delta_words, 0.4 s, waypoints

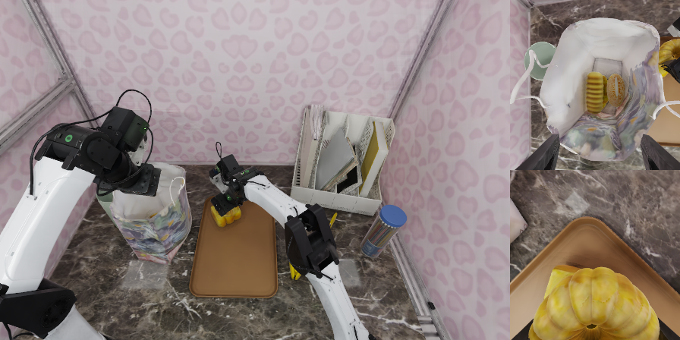R -85 734 561, -30 89 34, 74 -1 68, 80. L -279 481 420, -10 88 45, 99 13 -2, 76. Camera 810, 1 71 71, 100 -2 0

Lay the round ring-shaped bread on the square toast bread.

R left 5 down 1 near 2 ccw 1 close 14 L right 0 tipaway 0 open 1
